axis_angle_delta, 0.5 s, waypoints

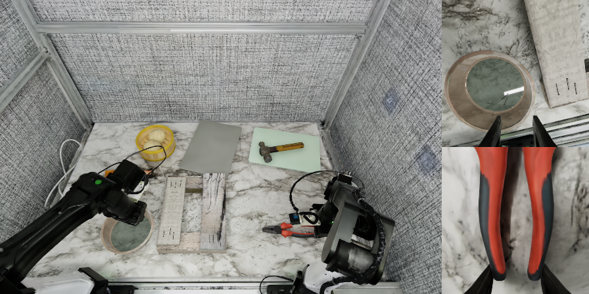R 209 -397 19, 0 6 -100, 100 -2 -1, 49. L 203 202 136, 17 -5 -98, -30 -95 -1, 30. Camera -131 -64 872, 64 0 -77, 0 -100 0

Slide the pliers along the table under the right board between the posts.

right position: 1.6 3.1 0.9; rotation: 1.00 -0.02 0.03 3.0; gripper: 4.6
left position: 0.0 0.0 0.0; rotation: -0.69 0.71 -0.14 0.1; gripper: 3.0
